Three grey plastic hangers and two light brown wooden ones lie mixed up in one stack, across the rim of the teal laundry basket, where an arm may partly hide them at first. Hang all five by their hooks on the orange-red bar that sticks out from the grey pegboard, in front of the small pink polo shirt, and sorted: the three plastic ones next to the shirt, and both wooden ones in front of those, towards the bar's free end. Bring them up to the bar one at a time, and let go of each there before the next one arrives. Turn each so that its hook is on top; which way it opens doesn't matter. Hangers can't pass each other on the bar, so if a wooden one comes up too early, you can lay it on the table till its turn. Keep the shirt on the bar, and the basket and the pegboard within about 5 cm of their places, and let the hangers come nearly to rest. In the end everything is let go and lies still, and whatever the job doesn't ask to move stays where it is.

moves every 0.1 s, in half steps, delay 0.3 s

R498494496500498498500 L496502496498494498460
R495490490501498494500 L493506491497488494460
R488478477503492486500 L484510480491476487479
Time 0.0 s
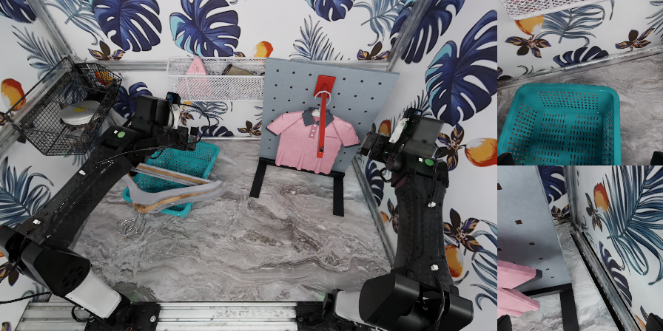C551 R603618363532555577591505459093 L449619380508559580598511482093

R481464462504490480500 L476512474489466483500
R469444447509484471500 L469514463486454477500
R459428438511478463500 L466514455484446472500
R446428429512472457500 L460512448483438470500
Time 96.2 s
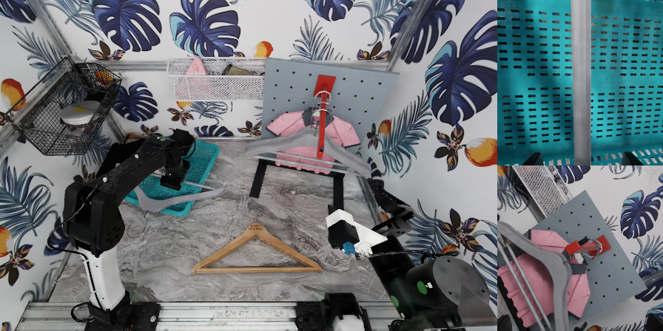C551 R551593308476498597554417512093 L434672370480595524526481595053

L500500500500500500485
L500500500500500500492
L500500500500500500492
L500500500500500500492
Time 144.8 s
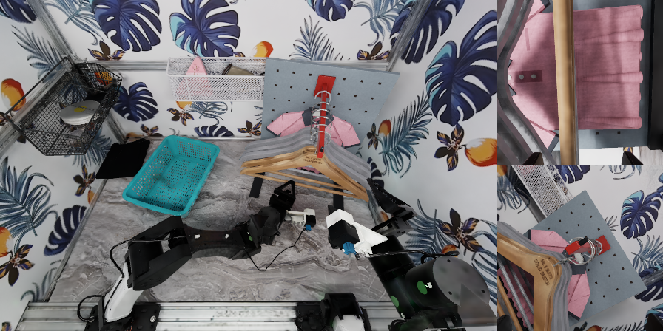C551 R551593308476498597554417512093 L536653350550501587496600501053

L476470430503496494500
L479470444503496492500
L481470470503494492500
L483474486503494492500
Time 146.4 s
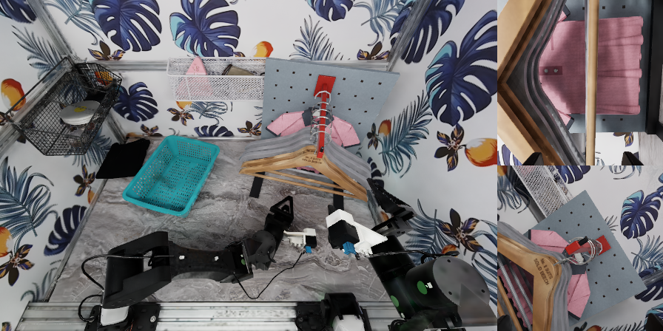C551 R551593308476498597554417512093 L532648333549498587499600503053

hold
hold
hold
hold
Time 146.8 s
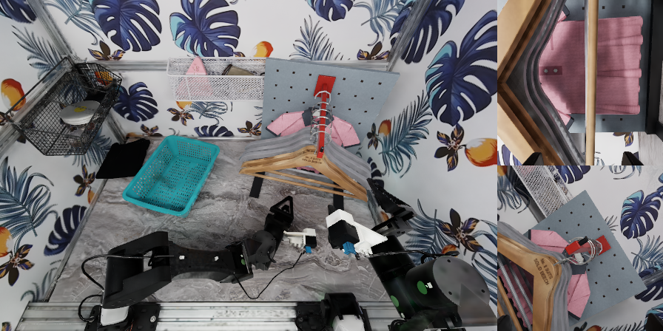C551 R551593308476498597554417512093 L532648333549498587499600503053

hold
hold
hold
hold
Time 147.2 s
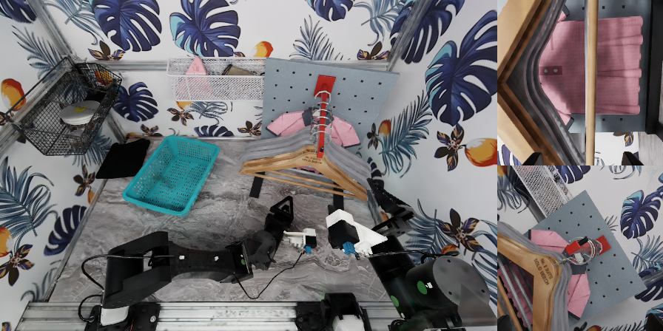C551 R551593308476498597554417512093 L532648333549498587499600503053

hold
hold
hold
hold
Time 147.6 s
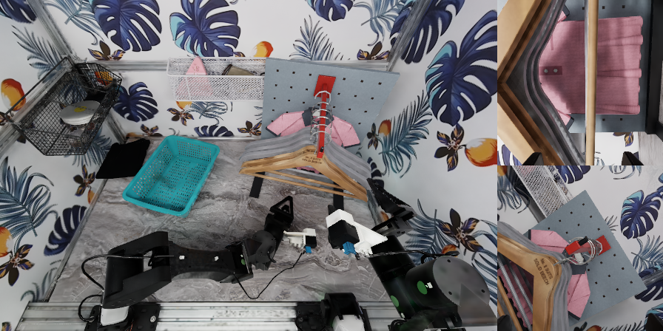C551 R551593308476498597554417512093 L532648333549498587499600503053

done
